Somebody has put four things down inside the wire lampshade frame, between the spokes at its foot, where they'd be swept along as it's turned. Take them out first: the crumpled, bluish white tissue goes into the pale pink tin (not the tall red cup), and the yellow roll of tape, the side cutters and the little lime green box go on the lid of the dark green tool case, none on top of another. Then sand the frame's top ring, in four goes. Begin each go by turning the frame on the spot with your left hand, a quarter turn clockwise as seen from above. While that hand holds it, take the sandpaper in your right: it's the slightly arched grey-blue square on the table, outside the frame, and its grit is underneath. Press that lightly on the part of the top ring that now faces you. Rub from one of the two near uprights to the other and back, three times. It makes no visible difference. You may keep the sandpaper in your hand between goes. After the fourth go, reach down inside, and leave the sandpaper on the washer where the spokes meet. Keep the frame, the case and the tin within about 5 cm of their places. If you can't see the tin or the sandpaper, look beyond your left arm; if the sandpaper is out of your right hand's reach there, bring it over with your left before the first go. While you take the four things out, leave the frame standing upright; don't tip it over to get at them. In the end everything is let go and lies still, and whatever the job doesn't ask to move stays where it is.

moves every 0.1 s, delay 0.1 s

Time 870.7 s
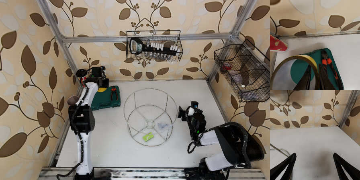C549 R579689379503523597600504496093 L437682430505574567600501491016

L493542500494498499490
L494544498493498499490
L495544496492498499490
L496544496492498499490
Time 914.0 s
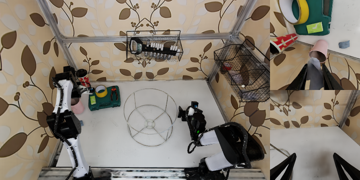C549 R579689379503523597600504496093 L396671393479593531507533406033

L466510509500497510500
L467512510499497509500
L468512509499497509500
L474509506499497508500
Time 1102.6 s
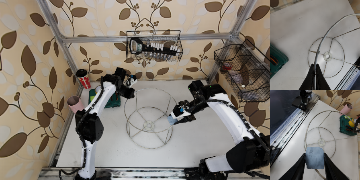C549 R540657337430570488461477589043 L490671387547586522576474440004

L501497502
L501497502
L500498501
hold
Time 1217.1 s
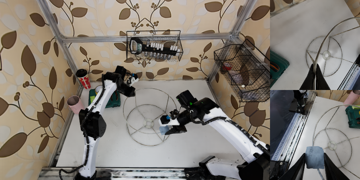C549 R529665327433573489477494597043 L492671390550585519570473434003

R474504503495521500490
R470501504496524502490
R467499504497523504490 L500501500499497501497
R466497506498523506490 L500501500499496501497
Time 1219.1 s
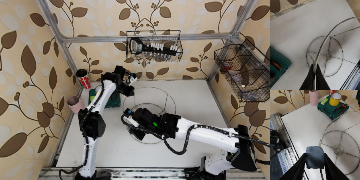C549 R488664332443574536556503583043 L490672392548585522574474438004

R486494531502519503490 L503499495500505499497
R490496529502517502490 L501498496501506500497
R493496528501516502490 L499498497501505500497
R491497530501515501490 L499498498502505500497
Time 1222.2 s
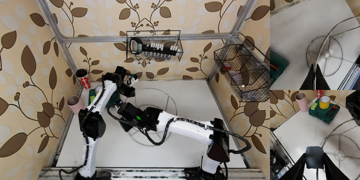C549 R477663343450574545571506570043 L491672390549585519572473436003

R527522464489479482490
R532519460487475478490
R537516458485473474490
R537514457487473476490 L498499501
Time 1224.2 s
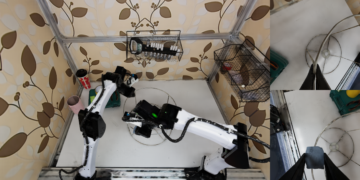C549 R496664328453587517528496596043 L491671389549585518571472435003

R515506488496498495490 L502502502
R515506488496498495490 L502502502
R515506488496498495490 L501502502
R514506488496498496490 L501502502
R511506490496498496490 L501502502
R508505492497498497490 L501502502
R504505494497498497490 L501502502
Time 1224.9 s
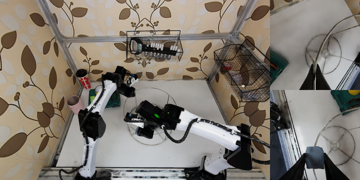C549 R498664327454587516528497596043 L492671389550585519571473435003

R504505495498499497490 L501502501
R504505496498499497490 L501502501
R504505496498500497490 L500502501
R504505496498500497490 L500502501
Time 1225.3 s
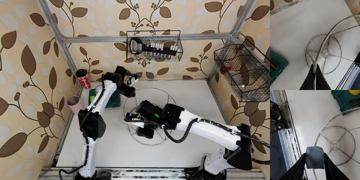C549 R499664327454587515527498596043 L492671389550585519571473435003

R509504495498495497490 L500502501
R513504493498490498490 L500502501
R521505490499486498490 L500502501
R526505488499483499490 L500502501
R529506488500483498490 L500502501
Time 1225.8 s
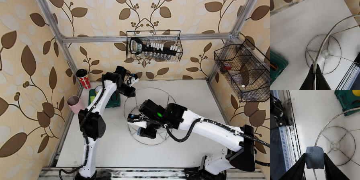C549 R502664326453587511519498598043 L492671389550584519571472435003

R530506490500483498490 L499502501
R529506493501483498490 L498503500
R529506495501483498490 L497503500
R528505497502484498490 L497503499
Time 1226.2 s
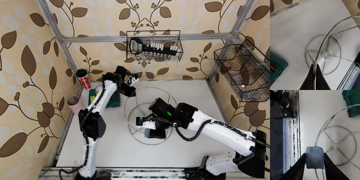C549 R511665324450587504504498600043 L493670390551584519570472435003

R529505499503484498490 L496503499
R528505501503484499490 L496504498
R528504503504484500490 L495504498
R527504505504484502490 L495504498
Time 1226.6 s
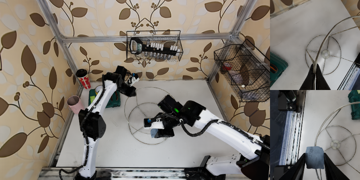C549 R519665324448586496488497599043 L493670390551583520570472434003

R526503507505485503490 L495504497
R523503510505487505490 L495504497
R519503511505489506490 L495504497498500502498
R515503511505490506490 L495504496497500502498
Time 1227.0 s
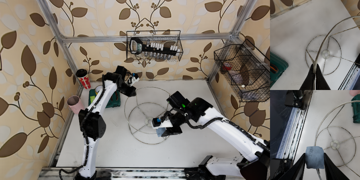C549 R526665325444582491478496597043 L493670391551583521570473434003

R512503511505492504490 L496504496497500502498
R510502512506494502490 L496504496497500502498
R508502514506496501490 L496504496497500501498
R506502516506497501490 L497504496497499501498
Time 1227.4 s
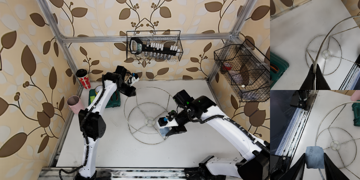C549 R530666325440579486471496596043 L493670391551583521570474434003

R505502518505498502490 L498504496497499501498
R504502518506499501490 L499503496497499501498
R503502518506501499490 L499503496497499501498
R503503518507502498490 L500502496
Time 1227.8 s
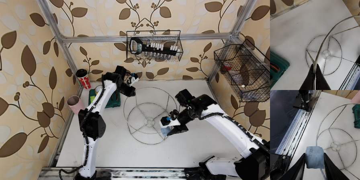C549 R532666326438577483468496595043 L492671391550584520570474434003

R502503518507503497490 L501501496
R502503518506503497490 L501501496
R502503518506503497490 L501500497
R501503518506503497490 L501500497
R501503517506503497490 L501500497
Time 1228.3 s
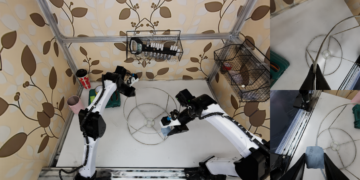C549 R532666326438576482468496595043 L492671391550584520571474435003

R500502516506503498490 L501499497
R500502515506502498490 L502499497
R500502515506502498490 L502499497
R501502514506502498490 L502499497
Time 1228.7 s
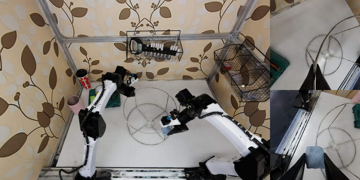C549 R532666326438577482468496595043 L491672391549585520572474435003

R501502513506502498490 L502499497
R501502513506502498490 L502499497
R501502513506502498490 L501499498
R501502513506502498490 L501499498
R501502513506502498490 L501499498
R501502513506502498490 L501499498
R501502513506502498490
R501502513506502498490
R487499508503509501490
R472495504499516504490
R473495505500515505490
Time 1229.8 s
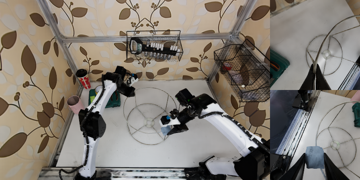C549 R531666326438577485474498596043 L491672391549585520571474435003

R470496506499519508490
R467497510498523510490 L501499500499498499498
R462497508500524510490 L502499500498497499498
R459497505500523510490 L503499500498497498498
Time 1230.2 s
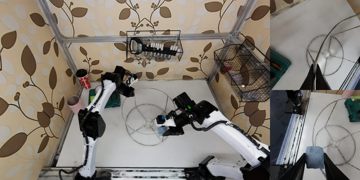C549 R526666326436576495491498600043 L490672391549585520570476432003

R457494505500522510490 L504499500498496498498
R456491505501521511490 L505499499497496497497
R455491506501520511490 L506499499497495497497
R455490507502520512490 L506499498496494497497
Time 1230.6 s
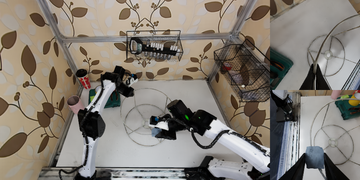C549 R517666324434575510513497599043 L489672391548585520568479430004

R455488509502520511490 L507499498495493496497
R454488511502519510490 L507499497494493496497
R453487514502519510490 L506499497494493496497
R451486516502518510490 L506499496494492496497
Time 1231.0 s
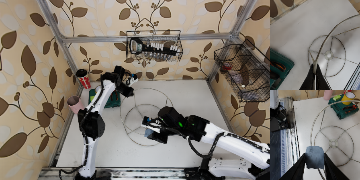C549 R509665324436574520527497596043 L489672392548585521567480428004

R452485520503519510490 L507499496493492496497
R453485522503519510490 L508499495493492496497
R456485525503520510490 L508498493492492496497
R459484527503521510490 L508498492492493496497
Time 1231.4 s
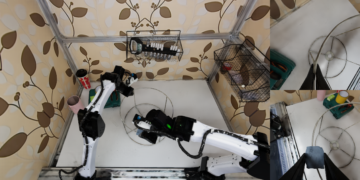C549 R499665326440575529541498591043 L489672393548585523568482429003

R461486529502521509490 L508499491491493496497
R463488530501522509490 L508499490491494495497
R466488532500522509490 L508499490491495496497
R469488533500522508490 L509499489492496496497
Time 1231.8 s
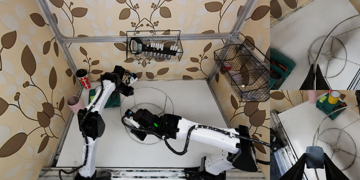C549 R490665332446575538556499583043 L488672394547585524570481431003

R478488524501517507490 L509498490493497496497
R481488522501515507490 L508498490493498496497
R484488521501513507490 L508498490494498496498
R481489522501512507490 L507498491495499496498
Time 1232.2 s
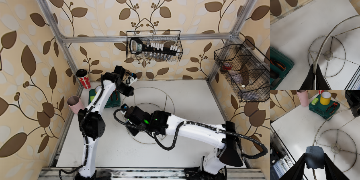C549 R485664338452575545569501573043 L489672393547585523572479433003

R484490519502510507490 L506497493496500497498
R485489516502508507490 L504497495497500497498
R486489515502506507490 L504497496498501498498
R485490516502505506490 L503498496
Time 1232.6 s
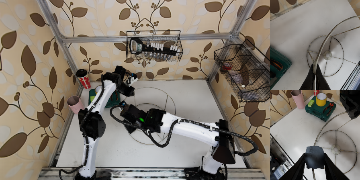C549 R482664342455575548574501567043 L490672392548585522572476435003

R485490515501504506490 L502498499
R488492509501502505490 L501498500
R490494503500500505490 L501498501
R491495500500499504490 L500498502
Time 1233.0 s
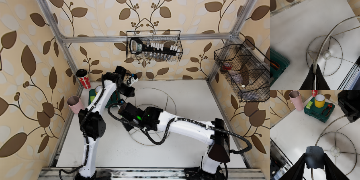C549 R481663344456575549576501565043 L491672390548585520572474436003

R491495501500499504490 L500498502
R491494501500499504490 L500498502
R491494501500499505490 L500498502
R491494501500499505490 L500499502
R500500500500500500490 L499499502
L499500502
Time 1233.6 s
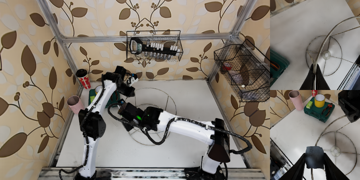C549 R481663344457575549576501565043 L491671390549585519571473435003

L499500502
L499500502
L499500502
L499500502
L499500502
L499500502
L499500502
L498501502
L498501501
L498501501
L498501501
L498501501
L498501501
hold
L498501501
hold
R502508488497495498490
R505517475495489496490
R507523467493486494490
R514521462490481490490
R519519459486476484490
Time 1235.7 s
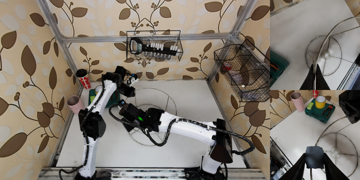C549 R481664343454574549574502567043 L492671390550585518570473434003

R522516458484471481490 L499500502
R524514456483467478490 L498500505
R526513455485466480490 L497499507503499500498
R526512456488467483490 L497499507503499501498
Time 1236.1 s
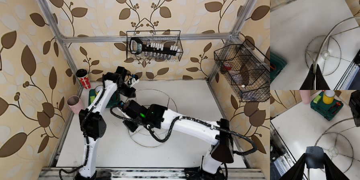C549 R484663339454581537560499580043 L492672388550585516570471435003

R528512459491471488490 L497499507503499501498
R532512457492474489490 L497499507503499501498
R530512458491480491490 L497499507503499501498
R529512462491483492490 L497499507503500501498
